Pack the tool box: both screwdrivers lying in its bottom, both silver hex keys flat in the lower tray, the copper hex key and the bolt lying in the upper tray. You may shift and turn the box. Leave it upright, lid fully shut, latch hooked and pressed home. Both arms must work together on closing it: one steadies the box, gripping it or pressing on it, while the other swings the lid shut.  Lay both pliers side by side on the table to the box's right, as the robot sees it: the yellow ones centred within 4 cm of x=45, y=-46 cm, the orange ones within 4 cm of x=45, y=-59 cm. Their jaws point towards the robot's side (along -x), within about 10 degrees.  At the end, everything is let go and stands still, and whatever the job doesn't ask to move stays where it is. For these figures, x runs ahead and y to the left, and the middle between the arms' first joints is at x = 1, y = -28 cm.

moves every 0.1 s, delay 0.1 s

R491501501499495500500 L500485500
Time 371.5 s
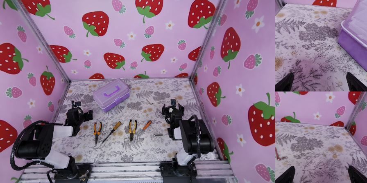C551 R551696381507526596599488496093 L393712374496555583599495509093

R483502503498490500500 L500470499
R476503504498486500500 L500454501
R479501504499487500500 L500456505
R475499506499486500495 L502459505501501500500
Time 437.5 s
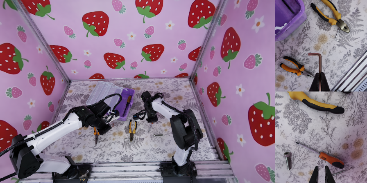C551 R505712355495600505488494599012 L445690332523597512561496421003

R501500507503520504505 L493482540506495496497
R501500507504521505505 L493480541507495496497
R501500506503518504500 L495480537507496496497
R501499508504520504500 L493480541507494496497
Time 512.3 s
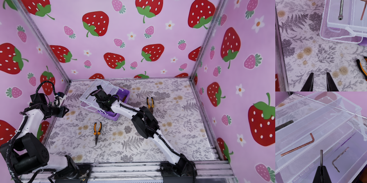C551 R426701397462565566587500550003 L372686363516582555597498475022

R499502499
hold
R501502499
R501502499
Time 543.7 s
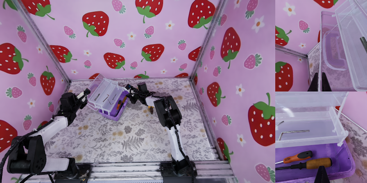C551 R465704408422548541546498589000 L399677386496536593564573475006

R501508497497500498500 L530482488512500528494
R501507497497500498500 L530484488511500528494
R501507498 L531488487511500527494
R501506498 L530491487510500527494
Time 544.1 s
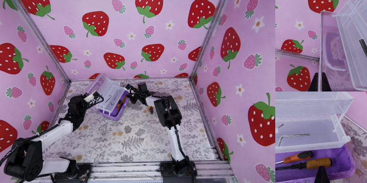C551 R465704408422548541546499589000 L409673382488523596542589483006

R501506498 L531494487510500526494
R501506498 L531497487509500526494
R501506498 L531500486506501525494
R501506498 L531502486502502525494
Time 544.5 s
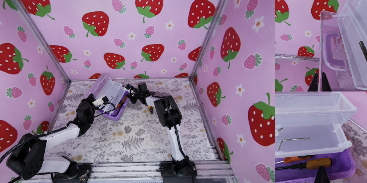C551 R465704408422548541546499589000 L419672378484510598518598493006

R501506498 L531505486499502525494
R501506498 L532508486497503526494
R501506498 L532512486496503529494
R501506498 L532515486495503531493
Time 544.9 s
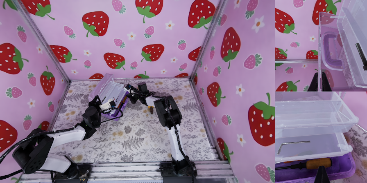C551 R465704408422548541545498589000 L428673374485505599501600495007

R501506498 L528516487495502531493
R501506498 L524517489494502530493
R501507498 L514513492495501524493
R501506498 L505508496496499519493
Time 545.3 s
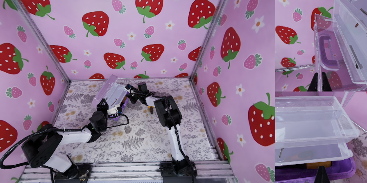C551 R465704408422548540545498589000 L437677371488504599482598494007

R501506498 L499505498496498515493
R501507498 L498504498496498513493
R501507498 L497504498496498513493
R501507498 L500504497495501510493
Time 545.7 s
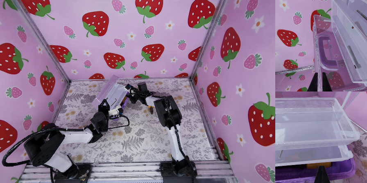C551 R465704408422548540545498589000 L437677371488504599480598494007

R502507498 L503504496494504508493
R502507498 L505504495493507505493
R502507499 L507504494493510502493
R502507499498502498500 L511505494493512500514
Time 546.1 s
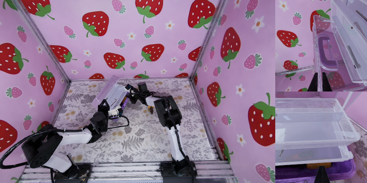C551 R464704407421547538543500590000 L436676370489506599480598492008

R503507501499502498500 L515506494493515499500
R503506502499503498500 L515504493494516496512
R503505502499503498500 L508491495498513488500
R503505502499503498500 L502485496500511483513
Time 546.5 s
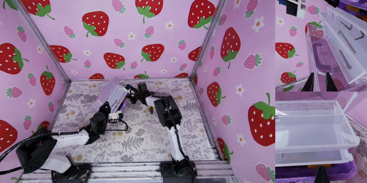C551 R464704407421548538543500590000 L441683367505518598471594484021

R503505502499503498500 L497481497501508481512
R503505502499503498500 L497478498502508479519
R503506502499503498500 L499474498503508478513
R503506502499503498500 L500472500504505480519
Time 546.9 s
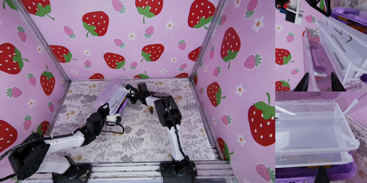C551 R464704407421548538543500590000 L439685364515525596475595480044

R503506502499503498500 L501471502506503482513
R503506502499503498500 L502471503507500484507
R503506502499503498500 L500470504507499485500
R503506502499503498500 L499469504508498486500
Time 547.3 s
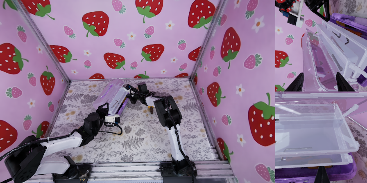C551 R464704407421548538543500590000 L439686364519526595477595478057

R503505502499503498500 L499469505508498486500
R503506502499503498500 L499470505508498487519
R503505502499503498500 L500474505507498489519
R503506502499503498500 L501477504507499492510
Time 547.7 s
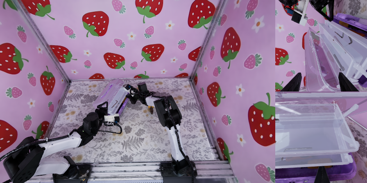C551 R464704407421548538543500590000 L439682364520523595485597480075

R503505502499503498500 L502482503505499494500
R503506502499503498500 L502484503505499496500
R503506502499503498500 L502486503505500497500
R503506502499503498500 L501488503504500498500
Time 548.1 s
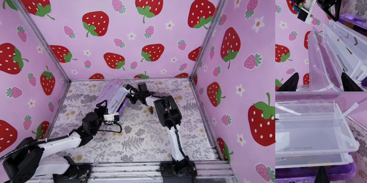C551 R464704407421548538543500590000 L439680364520520596489598482075

R503506502499503498500 L501491502503500499500
R503506502499503498500 L501494502
R503505502499503498500 L500497501
R503506502499503498500
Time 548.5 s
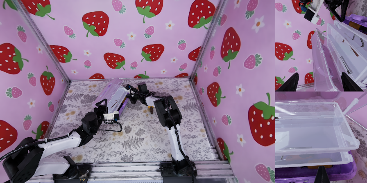C551 R464704407421548538543500590000 L440678365520516596491598485075

R503505502499503498500 L499502500
R503505502499503498500 L499503500
R503506502499503498500 L499503500
R503506502499503498500 L499503500
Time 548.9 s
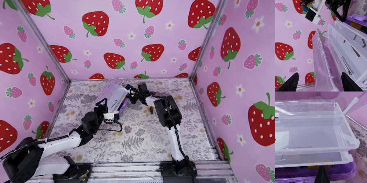C551 R464704407421548538543500590000 L440677365520516597491598485075

R503505502499503498500 L499503500
R503506502499503498500 L499503500
R503506502499503498500 L499503500
R503505502499503498500 L499503500
R504505501499503498500 L497505495498503499509
R505506501499503498500 L496507490497507498509
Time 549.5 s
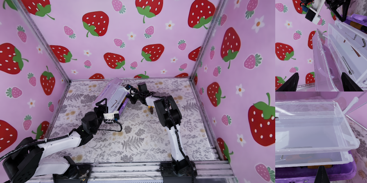C551 R464704407421548538543500590000 L440677365521516596491599486078

R506506501499503498500 L496511487496509496513
R506506501499503498500 L499521485494510496509
R507506500499503498500 L507532486493509498505
R507506500499503498500 L512538487492507499500
